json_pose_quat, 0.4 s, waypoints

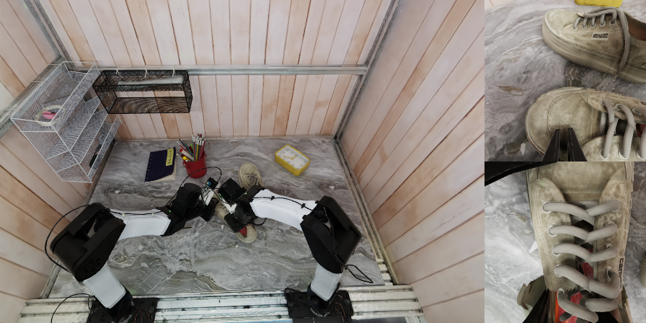R 262 -56 52, 21 15 -97, 60 -80 0, 38. L 349 31 61, 61 -53 -60, -65 -76 0, 10. Camera -134 -55 869, 64 -3 -76, -3 -100 0
{"right": {"position": [0.262, -0.056, 0.052], "rotation": [0.039, -0.941, -0.312, -0.122], "gripper": 0.038}, "left": {"position": [0.349, 0.031, 0.061], "rotation": [0.158, 0.838, -0.311, 0.420], "gripper": 0.010}}

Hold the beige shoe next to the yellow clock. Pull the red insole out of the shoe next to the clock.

{"right": {"position": [0.255, -0.068, 0.018], "rotation": [0.021, -0.945, -0.314, -0.089], "gripper": 0.040}, "left": {"position": [0.337, 0.038, 0.034], "rotation": [0.147, 0.856, -0.316, 0.381], "gripper": 0.009}}
